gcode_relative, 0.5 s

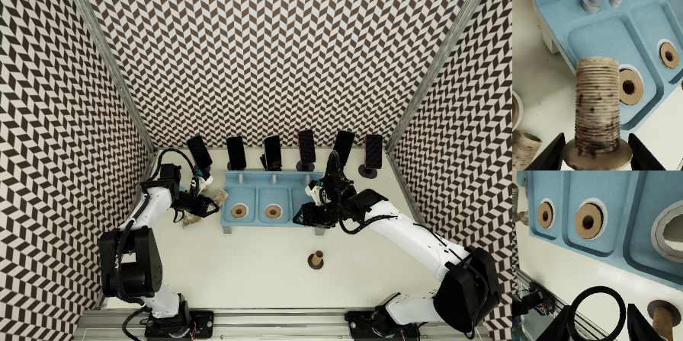R 265 -75 163, 18 56 -80, 14 -83 -55, 47. L 340 234 130, 27 -59 -76, -53 -75 39, 56. Camera -117 67 892, 63 1 -78, 0 -100 -1

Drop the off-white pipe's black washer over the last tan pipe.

T1 G91 G1 X-26.1 Y-14.0 Z-13.1 A-6.6 B-7.2 C-1.6 S32.5
T2 G91 G1 X-7.0 Y56.4 Z-11.9 A7.6 B1.5 C3.0 S37.5
